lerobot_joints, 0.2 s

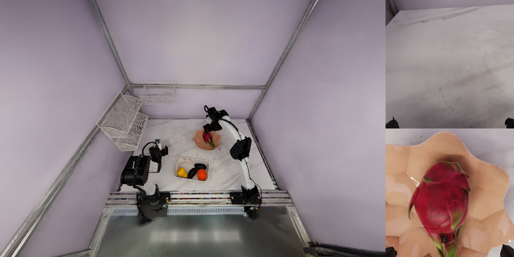R joints 23 135 141 -81 2 5, 464 -100 152, 24 7 -97, 32 -95 1, 92. L joints 0 92 16 52 -7 3, 366 327 60, 90 13 -42, 10 -99 -8, 93. Camera -130 68 890, 64 -2 -77, -1 -100 2
{"right_j1.pos": 23.2, "right_j2.pos": 135.2, "right_j3.pos": 141.5, "right_j4.pos": -81.1, "right_j5.pos": 1.7, "right_j6.pos": 4.6, "right_grip.pos": 99, "left_j1.pos": 0.3, "left_j2.pos": 92.1, "left_j3.pos": 16.1, "left_j4.pos": 51.5, "left_j5.pos": -7.2, "left_j6.pos": 3.1, "left_grip.pos": 100}

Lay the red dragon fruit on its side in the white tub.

{"right_j1.pos": 22.9, "right_j2.pos": 136.9, "right_j3.pos": 142.9, "right_j4.pos": -81.0, "right_j5.pos": -0.7, "right_j6.pos": 4.2, "right_grip.pos": 100, "left_j1.pos": 0.3, "left_j2.pos": 92.1, "left_j3.pos": 16.1, "left_j4.pos": 51.5, "left_j5.pos": -7.2, "left_j6.pos": 3.1, "left_grip.pos": 100}
